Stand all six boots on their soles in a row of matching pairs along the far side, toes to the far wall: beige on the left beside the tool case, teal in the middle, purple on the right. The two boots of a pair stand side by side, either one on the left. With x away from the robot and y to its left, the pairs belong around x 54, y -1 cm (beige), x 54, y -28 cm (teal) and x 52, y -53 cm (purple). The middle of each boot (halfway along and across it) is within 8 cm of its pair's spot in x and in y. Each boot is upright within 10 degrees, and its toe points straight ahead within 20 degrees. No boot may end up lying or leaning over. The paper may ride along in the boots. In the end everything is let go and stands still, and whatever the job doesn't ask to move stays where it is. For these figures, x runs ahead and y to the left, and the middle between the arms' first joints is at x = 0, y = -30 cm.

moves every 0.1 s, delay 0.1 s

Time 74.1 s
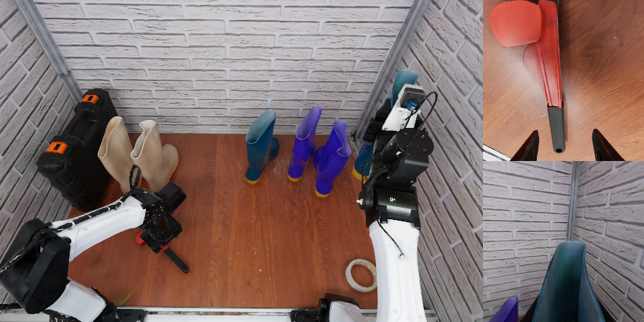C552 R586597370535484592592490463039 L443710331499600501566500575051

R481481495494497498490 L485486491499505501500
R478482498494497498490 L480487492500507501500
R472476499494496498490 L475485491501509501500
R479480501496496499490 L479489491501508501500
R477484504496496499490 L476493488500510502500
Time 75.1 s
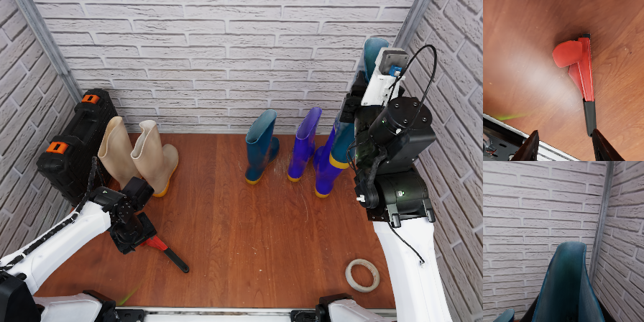C552 R562579366518486597597490480039 L427699326500600503577498564051

R472501512496497501490 L483501490499508503500
R471502512497496502490 L489503492499506502500
R468501512498496502490 L494504495499504502500
R461500512498495502490 L496506496499502502500
R466500512499495501490 L496505497
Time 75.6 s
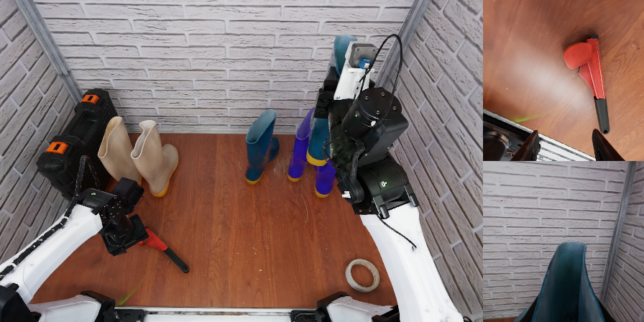C552 R546579369510488599599492489039 L423697324499600503582499558051

R465500512500495501490 L496505497
R464499511500495502490 L497504498
R458497511501495502490 L498502500
R464495509502495502490 L499501502
R464495510502495502490 L500500503
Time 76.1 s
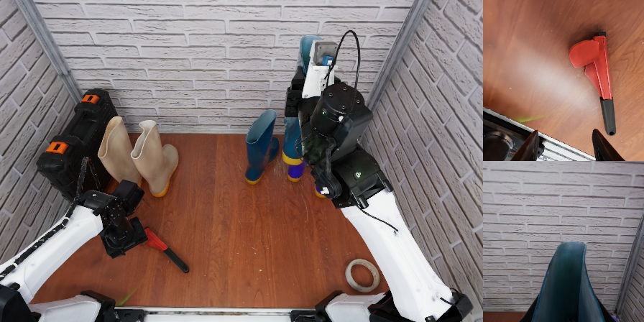C552 R530580372500490599600494499039 L422699322497600501582502557051

R463496510502495502490 L500500502
R458495510503495502490
R463496509502495501490
R461499510502495501490
R461500511502496500490
